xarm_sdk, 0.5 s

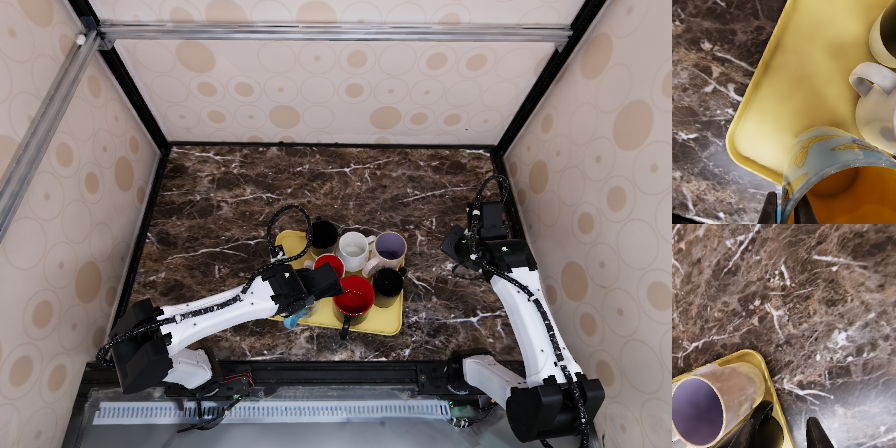R 280 -283 199, 51 3 -86, -46 -83 -30, 31. L 182 116 128, 37 15 -92, 30 -95 -4, 9. Camera -105 20 997, 48 -2 -87, -1 -100 2
right.set_servo_cartesian([279.9, -282.8, 198.8, -160.7, -24.1, -37.2])
right.set_gripper_position(279)
left.set_servo_cartesian([181.5, 115.6, 127.9, -177.6, -23.3, 16.7])
left.set_gripper_position(81)

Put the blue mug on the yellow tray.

right.set_servo_cartesian([279.9, -283.1, 198.8, -160.8, -24.2, -37.2])
left.set_servo_cartesian([179.8, 100.9, 112.0, -177.5, -22.6, 17.0])
left.set_gripper_position(0)
